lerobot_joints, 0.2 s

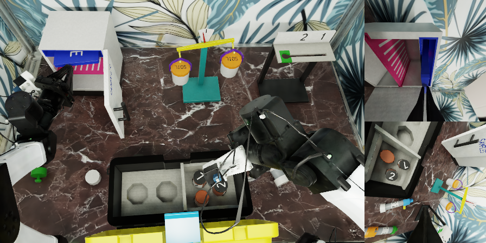R joints 41 70 79 -67 3 -84, 232 -119 260, 43 32 -84, 71 45 53, 0. L joints 8 96 43 54 23 -90, 478 307 220, 97 -26 0, 0 1 100, 4. Camera -3 -2 843, 45 0 -89, -1 -100 0
{"right_j1.pos": 40.7, "right_j2.pos": 70.1, "right_j3.pos": 79.5, "right_j4.pos": -66.5, "right_j5.pos": 3.0, "right_j6.pos": -83.8, "right_grip.pos": 0, "left_j1.pos": 8.4, "left_j2.pos": 95.6, "left_j3.pos": 43.1, "left_j4.pos": 53.6, "left_j5.pos": 23.0, "left_j6.pos": -90.4, "left_grip.pos": 4}

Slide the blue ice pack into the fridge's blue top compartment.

{"right_j1.pos": 40.7, "right_j2.pos": 70.1, "right_j3.pos": 79.5, "right_j4.pos": -66.5, "right_j5.pos": 3.0, "right_j6.pos": -83.8, "right_grip.pos": 0, "left_j1.pos": 8.3, "left_j2.pos": 99.6, "left_j3.pos": 47.1, "left_j4.pos": 54.0, "left_j5.pos": 23.2, "left_j6.pos": -90.5, "left_grip.pos": 4}
